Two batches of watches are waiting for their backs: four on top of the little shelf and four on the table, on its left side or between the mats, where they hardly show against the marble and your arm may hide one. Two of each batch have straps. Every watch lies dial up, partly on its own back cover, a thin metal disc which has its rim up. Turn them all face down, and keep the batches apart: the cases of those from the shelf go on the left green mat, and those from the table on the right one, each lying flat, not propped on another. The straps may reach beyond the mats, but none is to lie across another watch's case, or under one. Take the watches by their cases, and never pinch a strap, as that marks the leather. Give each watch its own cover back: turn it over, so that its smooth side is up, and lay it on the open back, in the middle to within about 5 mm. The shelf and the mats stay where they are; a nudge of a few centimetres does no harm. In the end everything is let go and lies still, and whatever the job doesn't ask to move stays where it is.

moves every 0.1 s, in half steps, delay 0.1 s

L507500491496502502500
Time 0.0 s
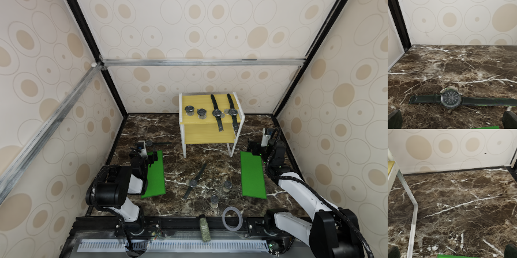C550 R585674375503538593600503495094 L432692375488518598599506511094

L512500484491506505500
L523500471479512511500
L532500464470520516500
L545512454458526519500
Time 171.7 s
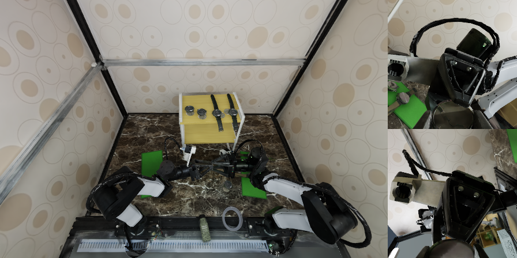C550 R520664332400501499502593464039 L521663332597484517503434425039

R500502500500500500507
hold
hold
hold
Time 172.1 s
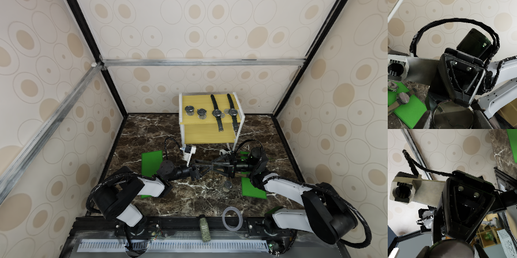C550 R520664332400501499502593464039 L521663332597484517503434425039

L498502500500500500514
L498502500500500500511
L500502500500500500506
hold
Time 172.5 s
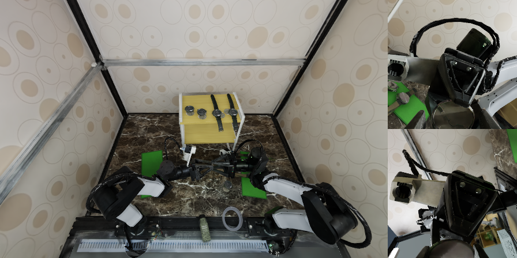C550 R520664332400501499502593464039 L521663332597484517503434425050

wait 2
R514502498 L486502500
R528502499 L473504497
R543506503500504498500 L465510492498498502500
R551506506500506496500 L458518485497498504500
R552518512499516490500 L477526481494494515500
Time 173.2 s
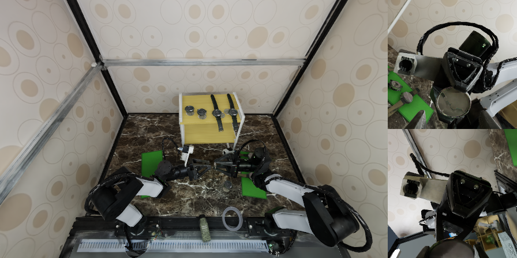C550 R525664334400501503500594465039 L517663332597485519505434425050

R548530516496526482500 L498538480489490526500
R547544520493532475500 L516550484482484536500
R550554528490538467500 L525570489475478545500
R553564536487540461500 L528586501472472554500
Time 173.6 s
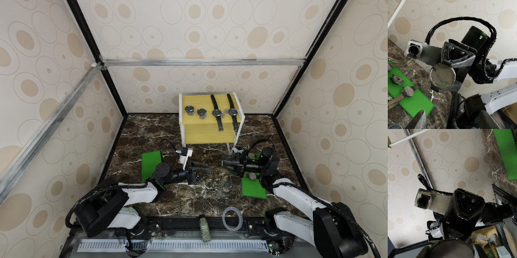C550 R533665337402508519502594467039 L518664327597494522512433427050

R555562540486540455500 L529584508473468556500
R557554539490536453500 L528580511475466558500
R561550537492534449500 L523576509477466557500
R562552533489528447500 L521574507477464557500
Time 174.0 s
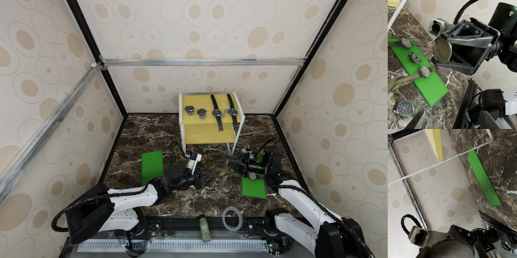C550 R542672343411528537513591462039 L525672325593519532536431437050

R564552528489524443500 L519570508479464557500
R565550524487520443500 L519574506477464557505
R567554522485516441500 L515576506477464557505
R569556518480512440500 L513574504477464557506
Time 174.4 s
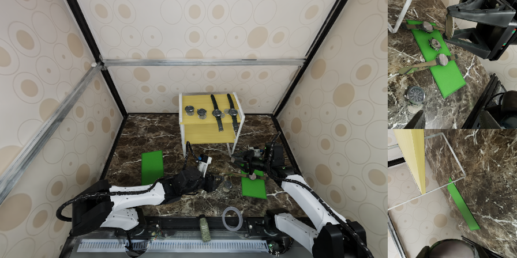C550 R550678349427551546531584456039 L532678324581543540558437448054

R571554517480508440500 L512570502477464555500
R572550515478504440500 L512566501477464555500
R574548513477500440500 L508566499477466555500
R574546509475496441500 L506566497479466557505
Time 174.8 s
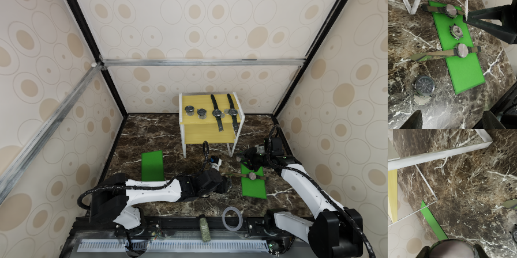C550 R560685354446572543551569448039 L540684324564563544577448463056

R575546507473492443500 L501566496479466557505
R577546503471488443500 L499566494479466559500
R579546500467486446500 L495566493479466559500
R578544498465482448500 L489566495479466561500
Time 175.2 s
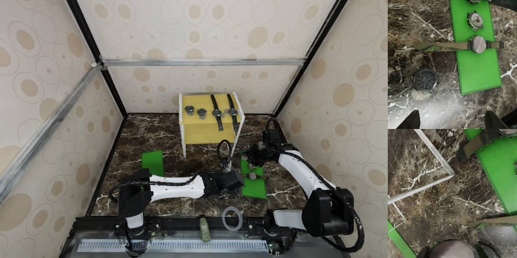C550 R570691358467588533568547444039 L549690323544579543590462477061

R578544496462480450500 L481566494480468563500
R573542491460478453500 L469566498480468565500
R569540485458476455500 L459564497480470567500
R558538479459476461500 L445562499482472565500
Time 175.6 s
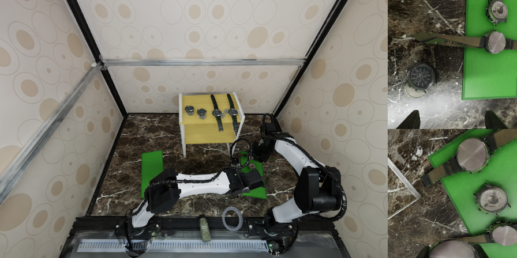C550 R580697362485597518581522446039 L556696324522589539597479492061

R551536476460478467500 L436558500485476560500
R537526473467484476500 L425546499488482550500
R527526471474488485500 L428540501493488539500
R517524472481494490500 L434536504494490531500
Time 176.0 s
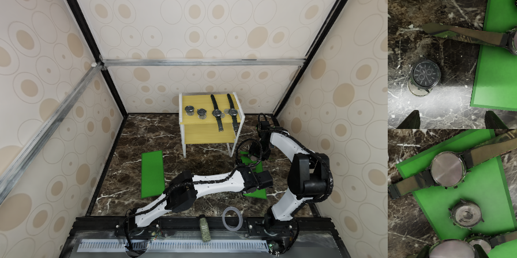C550 R586702362497600506587506452039 L555702324506594535600494499061

R511524472483496494500 L447536509497492525500
R509528473483498494500 L450538506497494525500
R507532473483498496500 L452542504497494525500
R507534473484498498500 L454546504497494523500
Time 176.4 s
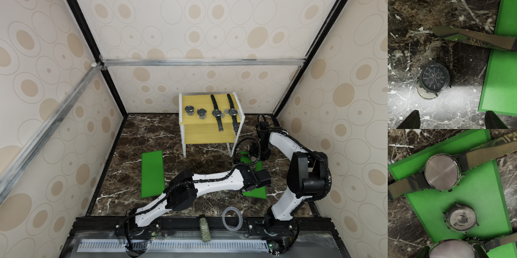C550 R586703362499600505588504453039 L554703326505594535600495501061

R505534473486500498500 L454550504497496523500
R505534473486500498500 L454550504497496523500
R505526473486500498500 L458542503497496523500
R505520475486500498500 L460534499497496521500
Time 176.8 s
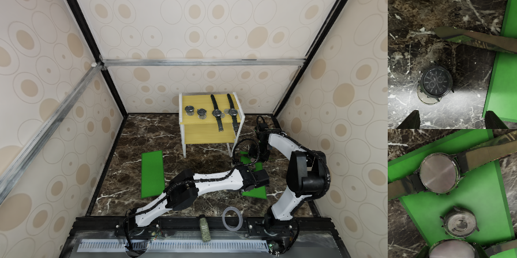C550 R586706362499600505588503453039 L553705327503594534600496502061

R505516475486500498500 L459532497497496521500
R505516473484500498500 L459528497497496521500
R505516471484500498500 L457528497497498523500
R505514473486500498500 L457528497497498523500
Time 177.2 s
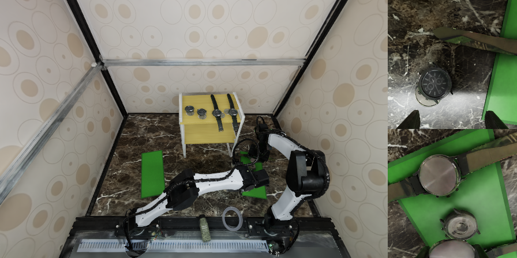C550 R587708362499600504588503453039 L553706327503594534600496502061

R503506477490500499500 L459526497497498521500
R502502484492500499500 L465520496498498516500
R501500490 L473510497499498512500
R501500496 L486502500501498506500
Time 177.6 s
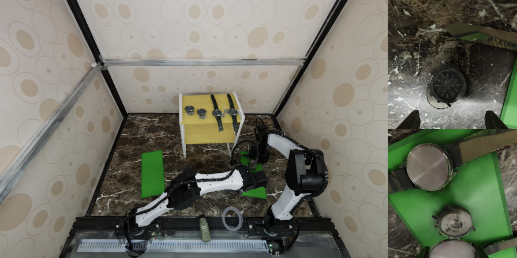C550 R587708359500600499588500453039 L549710327496595532600504502061

L494498503
hold
R499498504
R499498504
